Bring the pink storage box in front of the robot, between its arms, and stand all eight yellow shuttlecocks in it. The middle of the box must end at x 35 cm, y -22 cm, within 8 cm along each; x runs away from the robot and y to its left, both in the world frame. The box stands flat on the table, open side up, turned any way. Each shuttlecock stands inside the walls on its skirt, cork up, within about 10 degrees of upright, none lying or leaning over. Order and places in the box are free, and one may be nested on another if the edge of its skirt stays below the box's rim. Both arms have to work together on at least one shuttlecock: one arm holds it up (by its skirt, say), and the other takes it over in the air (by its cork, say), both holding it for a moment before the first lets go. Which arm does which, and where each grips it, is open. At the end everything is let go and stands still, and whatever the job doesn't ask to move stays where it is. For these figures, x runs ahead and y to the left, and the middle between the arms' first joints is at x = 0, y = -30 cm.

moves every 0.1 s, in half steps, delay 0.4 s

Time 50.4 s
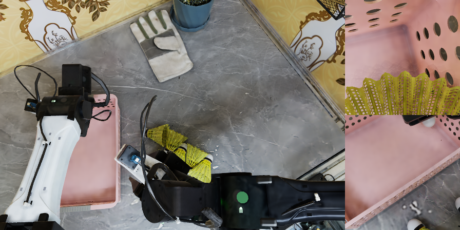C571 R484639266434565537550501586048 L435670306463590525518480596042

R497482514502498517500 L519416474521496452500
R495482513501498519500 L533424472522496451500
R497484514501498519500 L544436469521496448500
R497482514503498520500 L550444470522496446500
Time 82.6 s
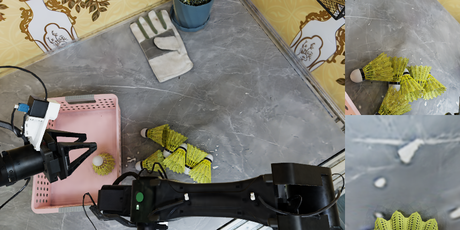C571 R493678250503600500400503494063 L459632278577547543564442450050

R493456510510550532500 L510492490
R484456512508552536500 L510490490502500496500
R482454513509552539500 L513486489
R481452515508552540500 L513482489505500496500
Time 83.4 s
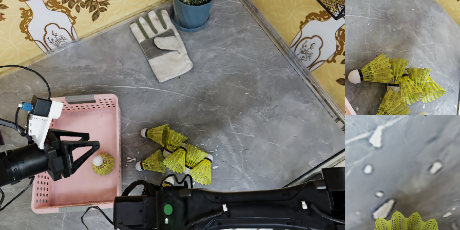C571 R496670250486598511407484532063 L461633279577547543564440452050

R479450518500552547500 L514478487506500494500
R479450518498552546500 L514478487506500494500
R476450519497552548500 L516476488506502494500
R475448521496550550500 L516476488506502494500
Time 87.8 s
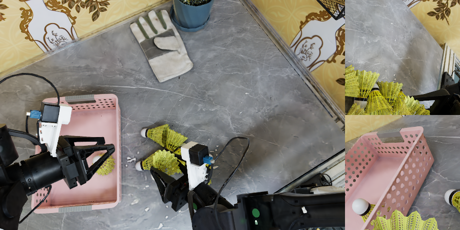C571 R496649271430529566570549552063 L470628276580537548558431456050

R496492498
R496494498
R496494498
R498496499
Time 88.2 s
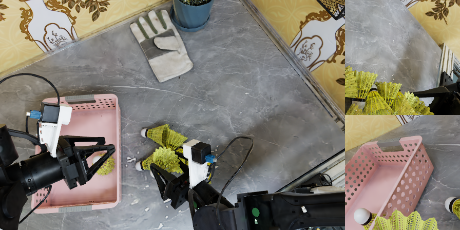C571 R497648272431527567570550551063 L470628276580536547557431455050

hold
hold
hold
hold
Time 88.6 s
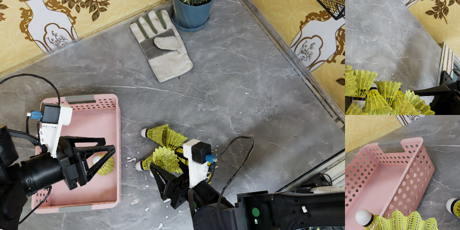C571 R496647272431527567569551551063 L470628275580537547557431455050

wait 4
R501498503493504512500 L501496503
R502494508486510526500 L504496502501498498500
R504490514479516539500 L504496500
R508494518476520544500 L507498499
R511502522476520544500 L507502499498498495500
R513508523475520543500 L507508499496498495500
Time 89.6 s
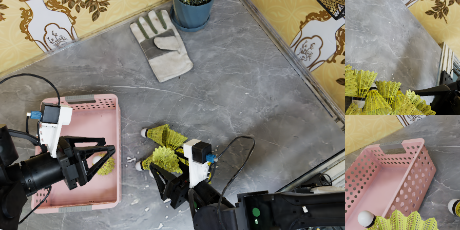C571 R496646272430525567567555549063 L470627275580537547557431455050

R514508521475520546500 L508512498494498494500
R512504520474520548500 L508514498494498494500
R513504518474518548500 L509512496494498494500
R514502521474518548500 L509512496496498495500
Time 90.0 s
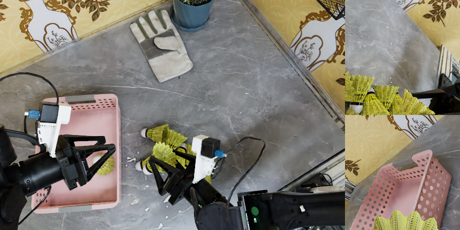C571 R496643274431518570557573537063 L471625275580535548557432454050

R514504521474516548500 L509510496496498495500
R514506521474516548500 L506512497496498495500
R515508519476514549500 L506512497496498495500
R515508519476514549500 L506514497494498494500
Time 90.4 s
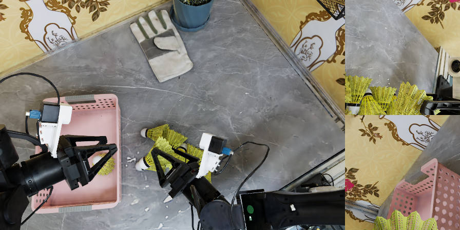C571 R496641277434511575540589523063 L472625275580534548557431455050

R515506519477514547500 L508512498494498494500
R515504519476512549500 L508512498497498494500
R513504518476512549500 L509512496497498494500
R513506518476510549500 L509512496497498494500
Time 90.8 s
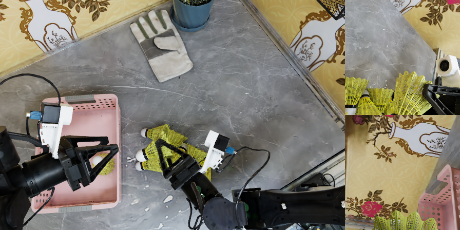C571 R497639280439503579514599507063 L473624275581533549556430455050

R509510512483508532500 L507510499496498495500
R509506512485506533500 L507508499
R508506511483506536500 L505510498496498495500
R506510510488506527500 L505512498
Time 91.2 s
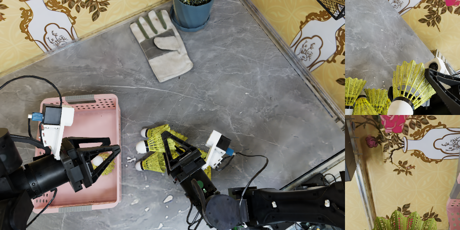C571 R498637283444497583488599495063 L474624275581532550555429456050

R505508512486506531500 L506512497
R504504514483506536500 L508512498496498495500
R502504510487504529500 L505514498
R502508505491502516500 L503514499
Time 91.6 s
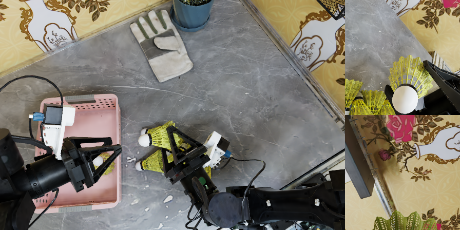C571 R499636285448495585472595489063 L474624275581531550555429456050

R499512502497500505500 L500514500
R497516501 L501516498
R497516501 L501516498
R497516501 L501512498
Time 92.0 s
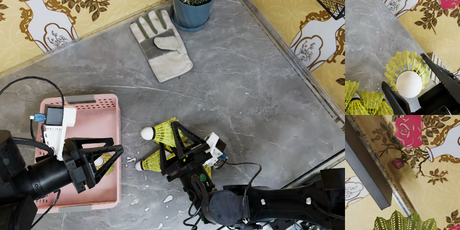C571 R500635286452492587454587483063 L475623274581530550554428456050

R498514499 L502506501
R498510499
R498508499
R501504498
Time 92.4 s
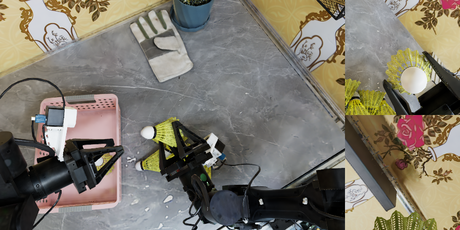C571 R500635286453492588453586483063 L475625274581530550554427457050

R501504498
hold
hold
hold
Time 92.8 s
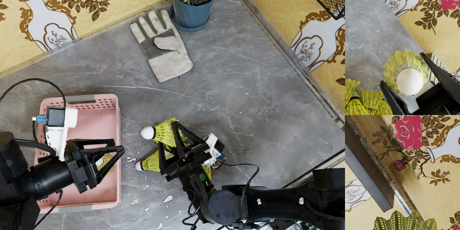C571 R500636287453492588453587483063 L475625274581530550553427458050

hold
hold
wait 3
L519508510
L544514519
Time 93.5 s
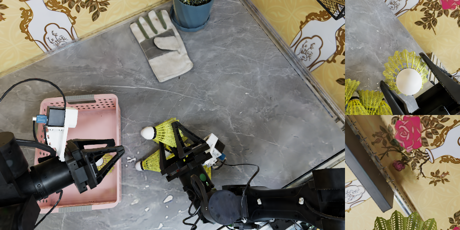C571 R500637287453492588454587483063 L475625274581530550553427458050

L557520529
L556520539501498503500
L540520544501494503500
L530524546499492502500
L519518540499492502495
L515514535500494500495
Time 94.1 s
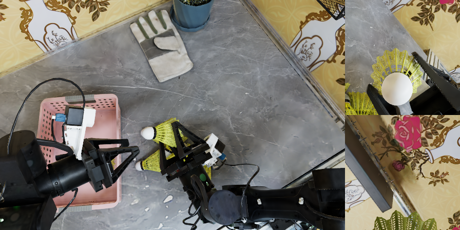C571 R500637287453492588454587483063 L484626275583530547552427456050

L511512531500494500494
L510508528
L504506522502496501490
L500504521502496501490
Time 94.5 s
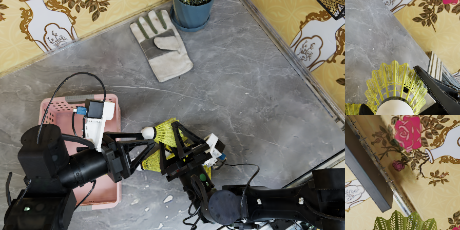C571 R500637287453492588454587483063 L490629279582531548553427457047

L497504519502496501490
L496504516500496500490
L497504514500498500490
L498504512500500500490
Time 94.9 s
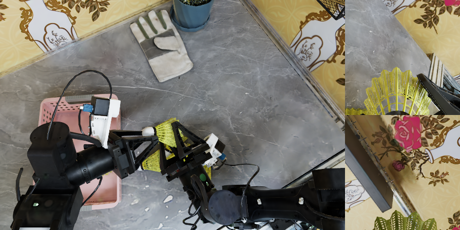C571 R500637287453492588454587483063 L492630281582531548553427457034

L498502512500500500490
L499500511502498501495
L498498508502498501495
R496498498500498500520 L497498505502498501495
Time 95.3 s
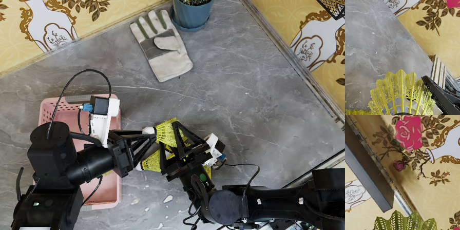C571 R500637287453492588454587483063 L492631281581532549554427458025

R496498498500498500520 L496498507502498501505
R498498499500498500512 L498496504
L500494500
L501494498
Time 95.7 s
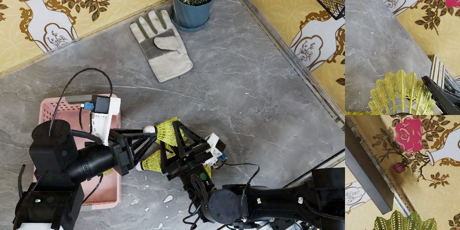C571 R500637287453492588454587483070 L492631282581532549554427458025

L502494496
R521504486499500497500 L487486495
R539512473500498496500 L470478493
R546514470504492480500 L457480495495498509500
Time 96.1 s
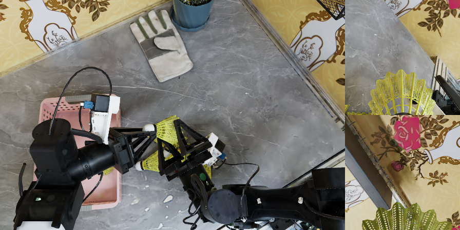C571 R500637287452493588455588483082 L491631283581532550554427458025

R544510478507490470500 L453486495491494518500
R539506487510488460500 L458498498487492525500
R532516488510484451500 L460518499482490529500
R526530485508480443500 L459536505476488532500
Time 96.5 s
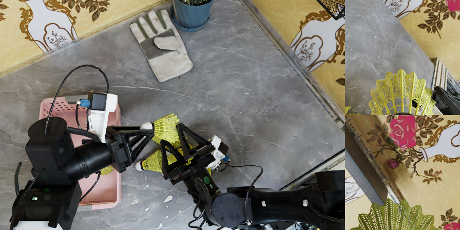C571 R502639284449494586459589482082 L489630284580532551555428458025

R525540484506478438500 L456548510473486533500
R527546483504476434500 L455556512471486532500
R529556484503474431500 L454556509471486532500
R531558485499474429500 L453552511473486533500
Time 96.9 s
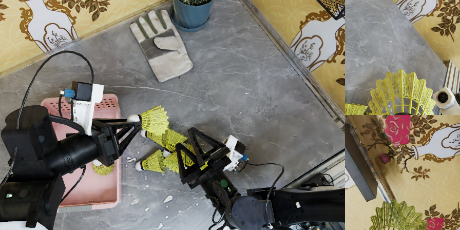C571 R510637282443500582475595483082 L483624287573542554565435462025

R530556487497474430500 L453548511475486534500
R532548488492474434500 L453548511475486534500
R533542488488476437500 L454548509472486535500
R537542486485474440500 L455548508472486535500
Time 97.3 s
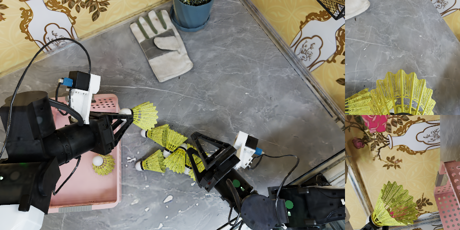C571 R513639279435512575498598482082 L478628291563555554576441471025

R540540485482474440500 L457548504472486535500
R541538483479472446500 L458548502473486533500
R542534482476472448500 L460548503473488533500
R540530481471472453500 L460546503473488533500
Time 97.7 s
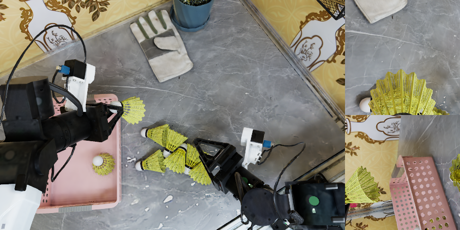C571 R517644277432534565528594479082 L472630296549568554586452482025

R539526478467472455500 L460546503472486535500
R538524475465470459500 L459546501470486534500
R537522472462470461500 L459546501470486534500
R536524472461472468496 L459546496471486532500
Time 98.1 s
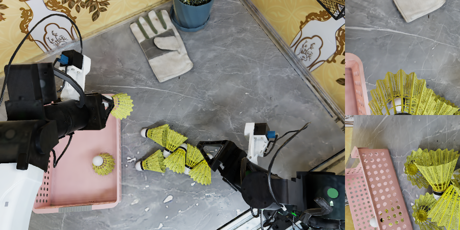C571 R524648276438561550555579473082 L465634301532579552594466493025

R529518470462474473500 L462546491471488530500
R524512472467478480500 L466542486472490526500
R514504478479482489500 L476534481477492517500
R511498483483486493500 L480534478478494515500
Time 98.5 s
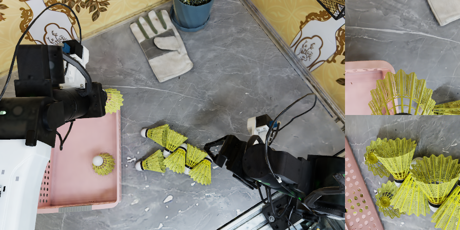C571 R529651275445577533569564467081 L461636306518586548598479500025

R511496488485490494500 L481532481479494514500
R510494494482492495500 L482530488481494515500
R509496496482492495500 L482534488478494515500
R510498494483492493500 L482536483478494515500
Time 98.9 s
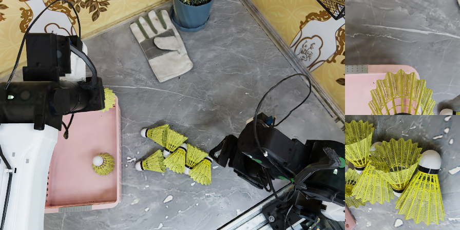C571 R533655271453587513580548464079 L457638307506590543599490506025

R506494494488492496500 L485534481480494512500
R502492496494494499500 L489532474480496507500
R499490502 L493526476484496505500
R500490504 L495524479485496503500
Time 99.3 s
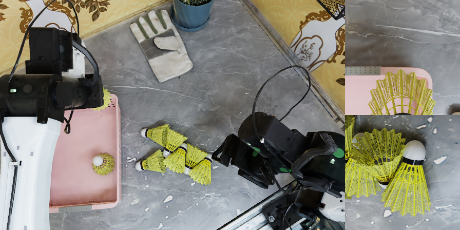C571 R535655270456590503582541461079 L455639310500591542600496508025

R499490506 L495524479485498503500
R498490508 L497524480487498502500
R498492508 L498524483487498502500
R500496504 L499518486490498502500
